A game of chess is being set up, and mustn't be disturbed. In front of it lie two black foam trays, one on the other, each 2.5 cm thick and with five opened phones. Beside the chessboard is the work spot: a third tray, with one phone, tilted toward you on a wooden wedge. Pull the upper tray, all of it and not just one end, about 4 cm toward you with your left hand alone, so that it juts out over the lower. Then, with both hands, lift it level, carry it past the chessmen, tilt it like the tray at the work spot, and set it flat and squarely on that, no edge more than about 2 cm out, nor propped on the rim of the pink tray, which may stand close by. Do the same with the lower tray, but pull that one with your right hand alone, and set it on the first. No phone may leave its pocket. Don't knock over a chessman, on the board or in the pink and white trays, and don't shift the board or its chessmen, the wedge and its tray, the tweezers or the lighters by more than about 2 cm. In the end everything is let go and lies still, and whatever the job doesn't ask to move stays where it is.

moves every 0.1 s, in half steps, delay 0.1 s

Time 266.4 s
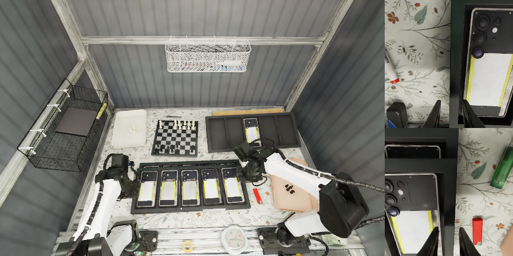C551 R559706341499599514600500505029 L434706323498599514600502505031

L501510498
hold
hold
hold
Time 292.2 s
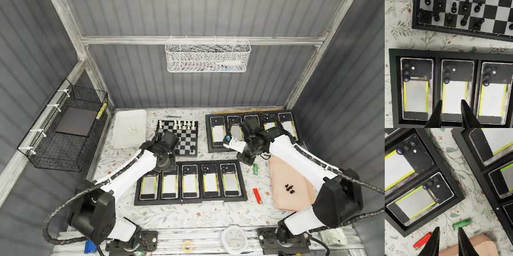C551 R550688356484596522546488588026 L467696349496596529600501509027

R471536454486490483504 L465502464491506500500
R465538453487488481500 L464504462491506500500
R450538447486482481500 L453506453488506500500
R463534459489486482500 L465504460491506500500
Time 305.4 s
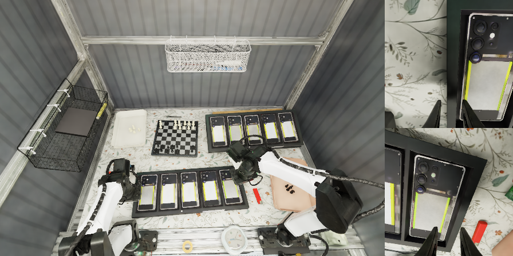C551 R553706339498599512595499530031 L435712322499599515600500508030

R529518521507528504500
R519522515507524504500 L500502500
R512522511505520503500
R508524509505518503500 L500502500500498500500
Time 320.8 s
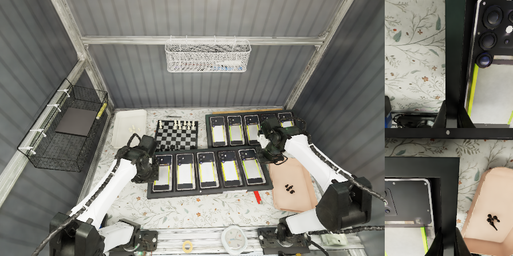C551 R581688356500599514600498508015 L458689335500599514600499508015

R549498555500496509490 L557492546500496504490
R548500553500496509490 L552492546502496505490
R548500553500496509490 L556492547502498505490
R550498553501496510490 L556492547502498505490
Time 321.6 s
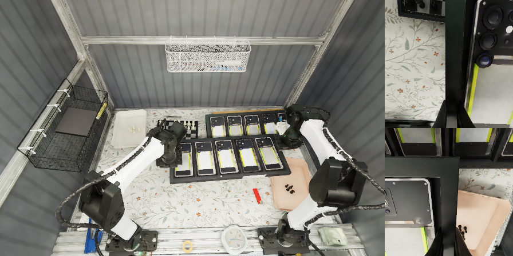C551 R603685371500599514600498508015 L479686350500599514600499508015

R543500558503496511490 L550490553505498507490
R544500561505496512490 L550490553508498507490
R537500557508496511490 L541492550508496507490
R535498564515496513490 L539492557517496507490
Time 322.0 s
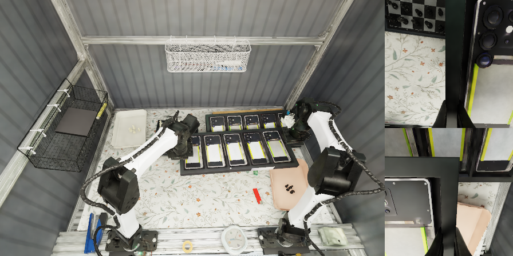C551 R613684380500599516600498509015 L490685359500599516600499508015

R535496568523496513490 L539490561524498507490
R529494567524496514490 L533490560526496508490
R528490580532496513490 L535486572531496506490
R531486591536494513490 L540484584536496506490
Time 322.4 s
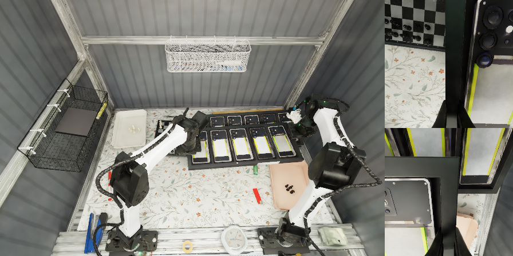C551 R621683386500597523600498509015 L497685365499597522600499509015

R528486589536494513490 L535484581536496506490
R530482597542494512490 L538480588540496506490
R532478603544494511490 L539476593543494506490
R527476598542492512490 L535474589541494505490
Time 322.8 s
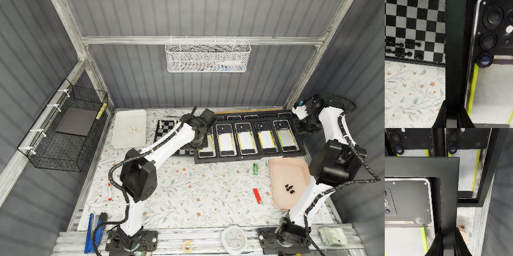C551 R628683394498594533600499508015 L504685373498595533600500508015

R532468605545492509490 L537472597545492502490
R535464609550490510490 L540466600546492503490
R531464600546492508490 L535464593545492502490
R534460606548490509490 L539460598546492503490
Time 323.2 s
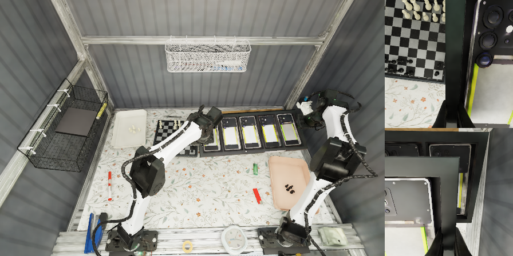C551 R635681404498590544600499508015 L511685383497590543600500508015

R538454611547490506490 L543456602546490500490
R528456601544490507490 L533452592543490501490
R527468595538490505490 L532462587537490500490
R522480591531490506490 L528468580530492501490
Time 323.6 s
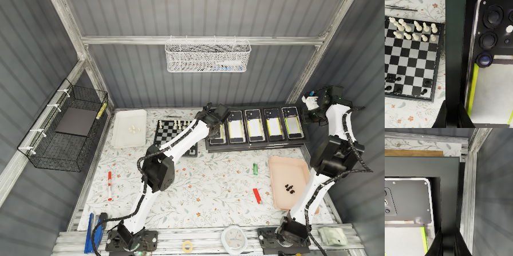C551 R641680413498585552600498508015 L518685392496586551600499509015

R518496586528490507490 L524482575528492500490
R511512570524490507490 L517500564523492499490
R499520550519490506490 L506502547521492500490
R498514549521490507490 L502498545523494499490
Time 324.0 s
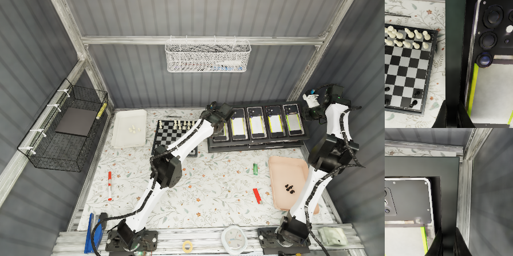C551 R645684419497584554600497509015 L522690397495585553600499510015

R497508546522492506490 L502494545523494499490
R496508544524492507490 L502496545523494499490
R495522529514494508490 L498502531516496500490
R495524520509496508490 L500510525513498501490
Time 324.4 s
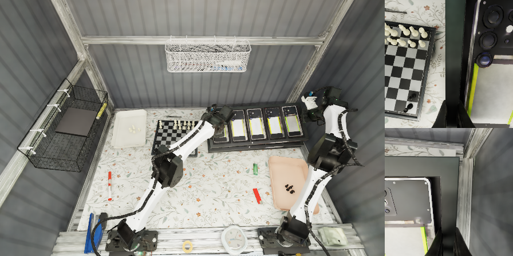C551 R646689420497584554600498509015 L522693398495585552600500510015

R496520516508496507490 L502510522511500501490
R493516517508496509490 L497498521512498502490
R490516513507496508490 L495496520511500504490
R491516511506498510490 L496500519510500503490
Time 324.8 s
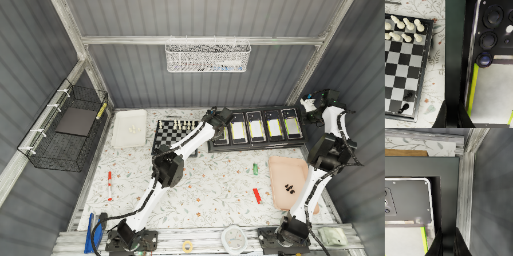C551 R646691419498586551600497509015 L523697397496587550600499510015

R491520508504498509490 L496504516508500502490
R492522507503498511490 L497506514507500504490
R490522506501498510490 L497506514507502504490
R490522506501500510490 L497506514507502504490
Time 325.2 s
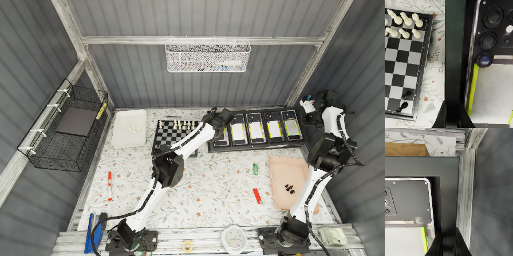C551 R647693418499587549600496509015 L523698396497588547600499509015

R490524506500500512490 L497508514506502506490
R489522508503500511490 L496504516509502505490
R488520509505498512490 L495502518509502505490
R488522509505498512490 L495502518509502505490
R488520509505500512490 L495502518509502505490
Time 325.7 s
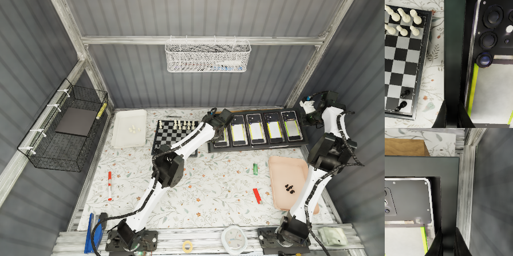C551 R647693417499588548600496509015 L523699395497588547600498509015

R488520509505500512490 L496502516509502505490
R488518509505500512490 L495502518509502505490
R488512509503498511490 L496500516509502505490
R489506508502498508490 L496500516507502504490
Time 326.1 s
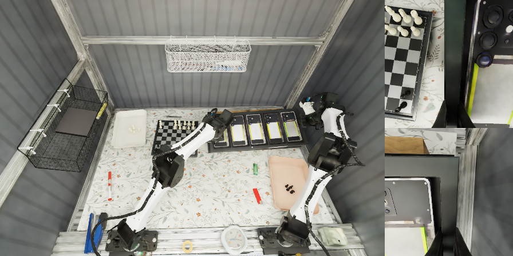C551 R647695418498587549600498509015 L523699395496588547600499509015

R492506507502500508490 L496500516507502504490
R492506507502500508490 L496498516507502504490
R492506507502500508490 L497498514505502503490
R492506507502500505490 L497498514505502503490
R492506507502500505490 L497498514505502503490
R493504505 L498498512505502503490
R493504505 L500498509
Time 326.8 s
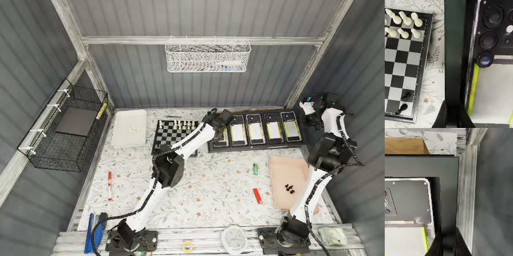C551 R646695418496587549600499508015 L523699397496587549600500508015

R494502506 L500500504
R495502504
R495502504
R495502504
R495502504
R495502504
R495502504
R495502504
R495502504
R496502503
R496502503
R496502503 L502500501
R495502504 L503500502
R496502503502498501514 L501498503502498501514
R496502503502498501511 L501498503502498501512
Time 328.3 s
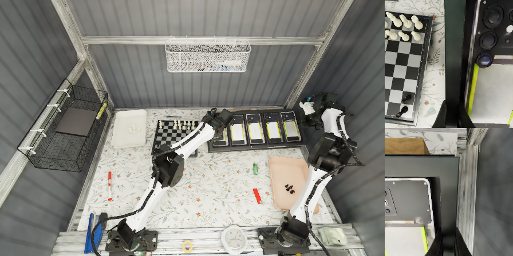C551 R646696418496587549600500508016 L523699397495587549600501508016

R496502503502498501510 L501498503502498501510
R496510486493498501500 L506514485490504497500
R500516475487500502500 L501528473482504499500
R500516475487500502500 L500530472479504500500
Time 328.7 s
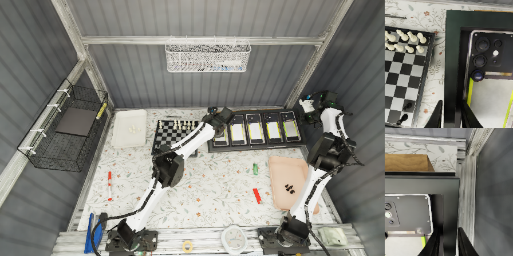C551 R646694422496584554600499509026 L523695401494582557599500511027

R500516475487500502500 L501530470481504501500
R500516475487500502500 L500524475484504500500
R500516475487500502500 L500520479487504499500
R500514479490500501500 L499520481488504500500
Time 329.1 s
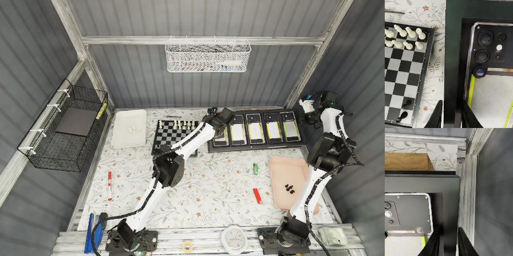C551 R645694420495585553600500509026 L523697400494583555599500511027

R502510485493500501500 L498518483490504501500
R501508489 L498516483490504501500
R502506492 L497516485490504501500
R500506496 L496516486492502502500
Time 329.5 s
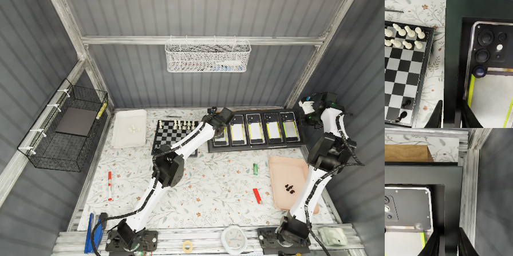C551 R645695419495586551600500509026 L523697400496584554599498510026

R502504497 L495514488494502503500
R501504498 L495514488494502503500
R501504498 L495514488494502503500
R501504498 L496514491495502504500
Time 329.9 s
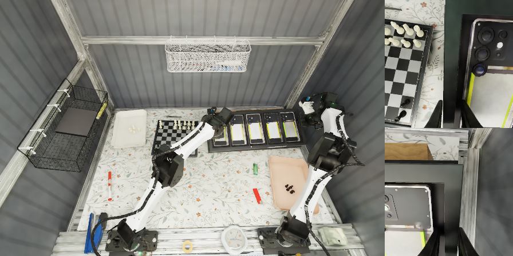C551 R645695419495586550600500509026 L523697400497585553599498510026

R501504498 L495512493495500504500
L495512493497500505500
R501504498 L494512494497500505500
L494512494497500505500
L494512494497500505500
L494512494497500505500
L495512493497500505500
L494512494497500505500
L494512494497500505500
L494512494497500505500
R516500500 L484510491497500505500
R531498499 L474508490497500505500
R530488496 L474498485496500507500
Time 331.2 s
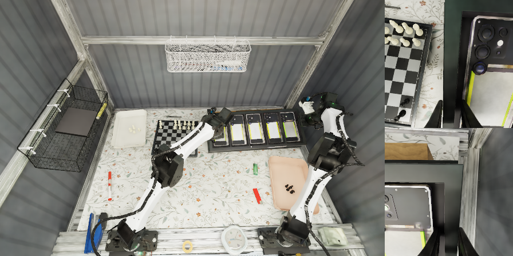C551 R645695419494587550600501510026 L523698398498586552600497509026

R523476492 L479482488499500506500
R524456486 L489448496505500503500
R522432485506502494500 L494416503513498501500
R516412493512502491500 L489400499518496501500
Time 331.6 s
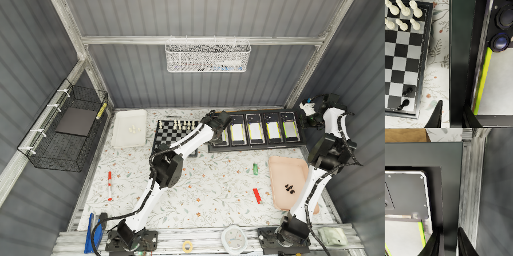C551 R646696414490590543599506509026 L522701393497590543600500507027

R511398497516500488500 L482386499520494502500
R498388476519500487524 L475374484523494499522
R489366459522500485524 L467356465524494498522
R493368468527500485540 L474362481528492495540
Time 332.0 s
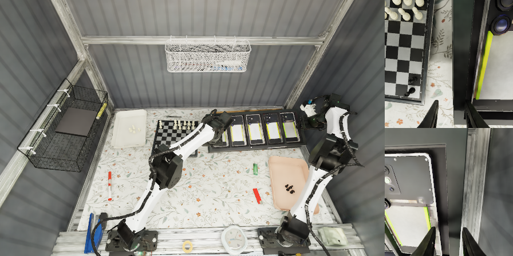C551 R643694407487592537599510509049 L518698384493593537600506505048

R499370481531502481531 L491372492535492490532
R505396487530502483518 L496398500534492492518
R503422483525502484500 L492418498531490494500
R508422493527502485500 L496414507533490491500
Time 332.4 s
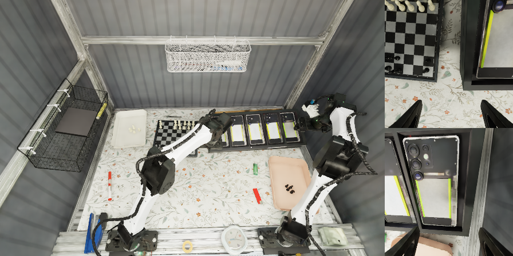C551 R638687399488592538599509509079 L516691376493593537600506505079

R513416505530502483500 L497408517536490488500
R517414510530502483516 L497408521536490488516
R516416512530502483516 L501408526537492487516
R516418512530502483509 L504412530537492487509
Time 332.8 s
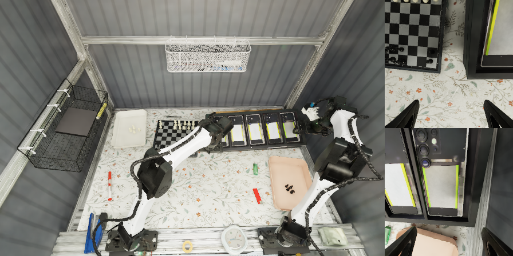C551 R637686395488592538599509509094 L515690372492593536600507505095

R516420512529502482500 L505414528536492488500
R516420512528500483500 L506414531536492488500
R518420513530500483500 L507414529536492488500
R519424515528502483500 L505416532535492487500
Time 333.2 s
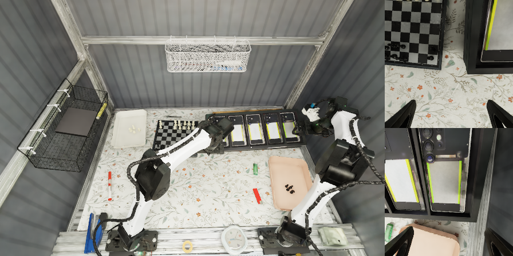C551 R636684393488591539599509510095 L515689370492593537600507505095

R519428520528502483500 L504418537535492487500
R522426526528502483500 L504420541535492487500
R522428526528502483500 L504422541535492487500
R522428526528502483500 L506422542535492487500
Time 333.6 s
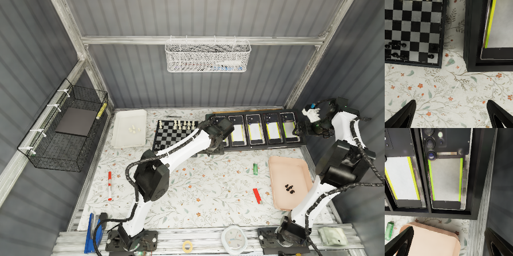C551 R635684392488591539599509509095 L515689369492593537600507505095

R522428526528502483500 L506420542535492487500
R519434524527502485500 L505426540532492488500
R516450520520500488500 L505444535525494491500
R512474516513500493500 L506468526518496496500
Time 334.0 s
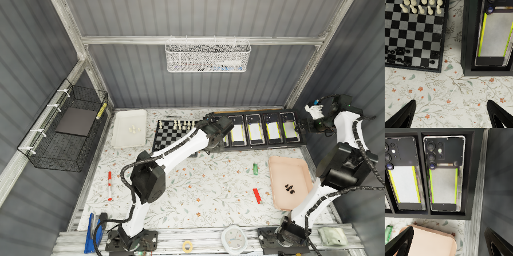C551 R637676394494587548600502510095 L515680372495588547600501508095

R508496509 L504486518510498499500
R505502507 L501498507
R503504504
R501506503
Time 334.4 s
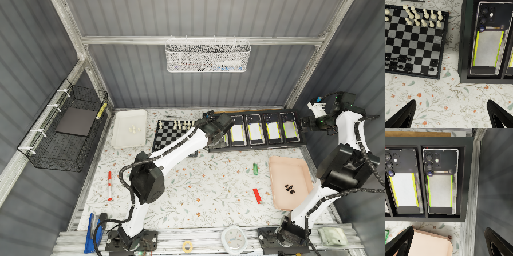C551 R638675395495586550600500509095 L515678374495586551600500509095

R499506502 L501504498
R499506502 L501504498
R499506502 L501504498
R499504502 L501504498
R499506502
R499504502 L501504498
R499506502
R499506502
R498506499
hold
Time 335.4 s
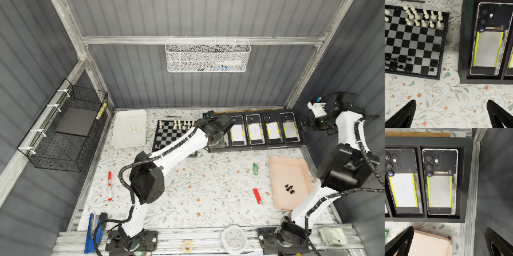C551 R638675395495586550600500510095 L515678374495586551600500509095

hold
hold
hold
hold
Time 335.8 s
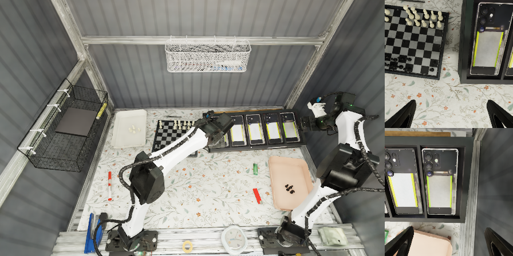C551 R638675395495586550600500510095 L515678374495586551600500509095

hold
hold
hold
hold
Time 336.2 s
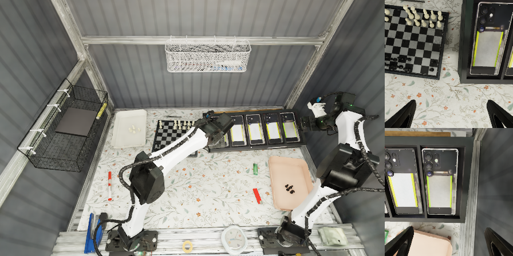C551 R638675395495586550600500510095 L515678374495586551600500509095

hold
hold
hold
hold
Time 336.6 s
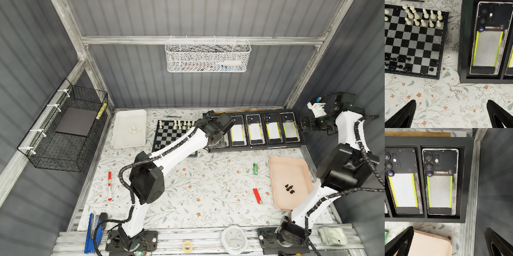C551 R638675395495586550600500510095 L515678374496586551600500509095

done
